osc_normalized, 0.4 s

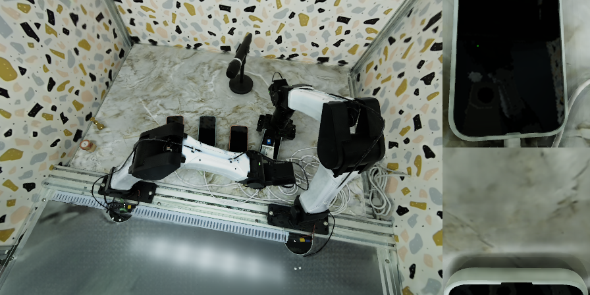R 308 -201 15, -1 0 -100, -14 -99 0, 90. L 168 -184 20, 54 -25 -80, -14 -97 21, 24. Camera -98 -57 701, 42 7 -91, 17 -99 0

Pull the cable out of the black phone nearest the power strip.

[-0.001, 0.002, 0.000, 0.000, 0.000, 0.000, -1.00, -0.004, 0.001, -0.001, 0.000, 0.000, 0.000, 0.49]
